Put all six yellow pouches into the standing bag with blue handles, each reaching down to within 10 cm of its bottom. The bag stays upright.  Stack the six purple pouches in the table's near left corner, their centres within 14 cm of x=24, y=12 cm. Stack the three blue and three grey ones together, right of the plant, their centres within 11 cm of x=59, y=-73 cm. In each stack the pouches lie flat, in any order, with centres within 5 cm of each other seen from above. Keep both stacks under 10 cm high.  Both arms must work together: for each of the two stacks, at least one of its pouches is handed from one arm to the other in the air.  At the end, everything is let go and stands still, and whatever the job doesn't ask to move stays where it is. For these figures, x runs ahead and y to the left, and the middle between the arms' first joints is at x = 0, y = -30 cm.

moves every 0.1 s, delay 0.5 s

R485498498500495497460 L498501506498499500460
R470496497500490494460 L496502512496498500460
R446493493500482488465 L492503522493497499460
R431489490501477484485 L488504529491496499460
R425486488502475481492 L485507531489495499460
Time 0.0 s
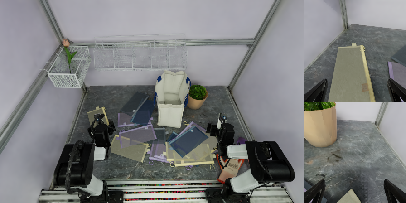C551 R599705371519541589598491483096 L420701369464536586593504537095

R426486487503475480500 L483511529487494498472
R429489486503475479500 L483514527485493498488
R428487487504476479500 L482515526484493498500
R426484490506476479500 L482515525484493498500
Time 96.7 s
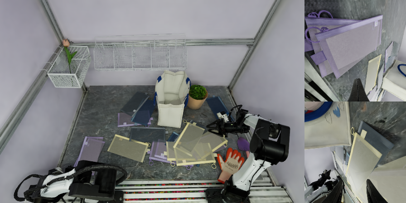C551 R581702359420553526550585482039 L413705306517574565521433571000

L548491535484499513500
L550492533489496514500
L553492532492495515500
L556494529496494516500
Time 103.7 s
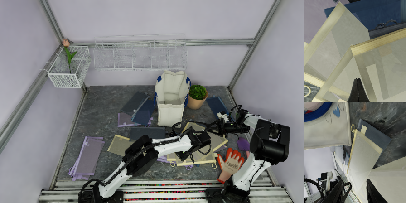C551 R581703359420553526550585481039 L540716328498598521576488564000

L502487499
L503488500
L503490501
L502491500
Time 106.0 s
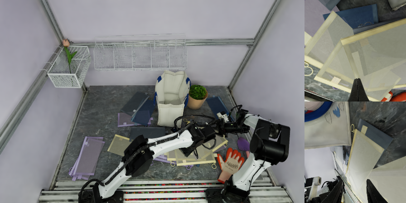C551 R581703359420553526550585481039 L544703330504597523574482564000

L494519505498499504500
L495519505498499504500
L494519505498499504500
L494520505498499505500
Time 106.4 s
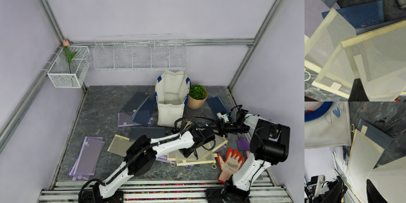C551 R581703359420553526550585481039 L544708330500598522575485565000

L495520504498499504500
L497518502499499504500
L499514500
L500513499
L499514499
L497514498
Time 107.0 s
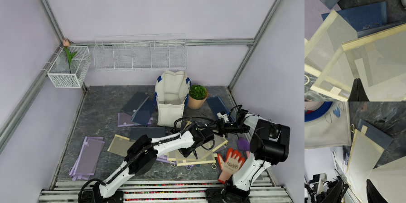C551 R581703359420553526550585481039 L543711331498598521574488566000

L497511498
L498507498
L497506498
L497506498
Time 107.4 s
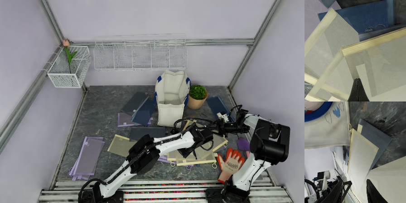C551 R581703359420553526550585481039 L543715332496598520574489566000

L497506498
L497506498
L497505498
L498504498
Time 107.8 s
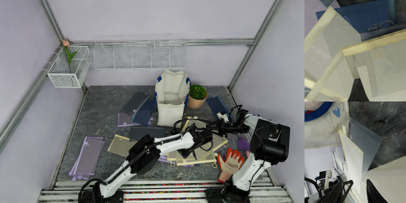C551 R581703359420553526550585481039 L543716332497598521574489566000

L498503498
L498503498
R500506511500497500500 L497503498
R499513522500495500500 L497503499
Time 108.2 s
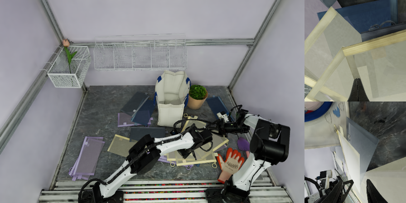C551 R581703359420553526550585481039 L542717332496598521574489566000

R497513522500495500500 L497503499
R492513514499496500500 L498503498
R482510506 L498503498
R476509509 L498503498
R472510511 L497503498
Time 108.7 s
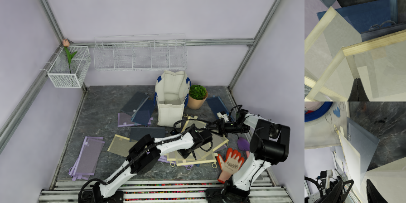C551 R581702361420553526550585482039 L542717332496598521574489566000

R473509511 L497503498
R485505511 L497503498
R495501510502503500500 L497503498
R501499509502503500500 L498503498
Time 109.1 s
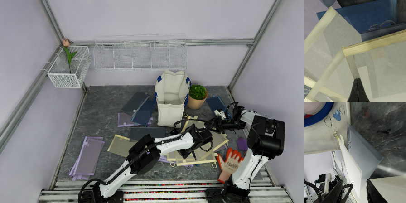C551 R578705365419553523551585484039 L542717332496598521574489566000

R501499506 L498503498
R501499504 L498503498
R500499503502501503482 L498503498
R500498503503501505482 L497503498
